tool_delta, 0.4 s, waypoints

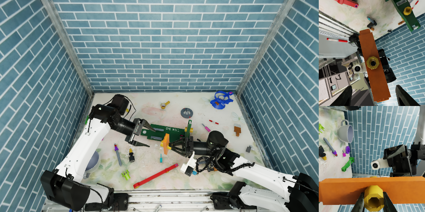R 57 640 301, -99 6 10, -7 -99 -9, 26. L -36 599 320, 83 55 -12, 36 -36 86, 65. Camera 903, 1 77 64, 100 -1 0

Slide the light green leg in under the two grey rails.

R461485526515488548486 L550483449486549555501
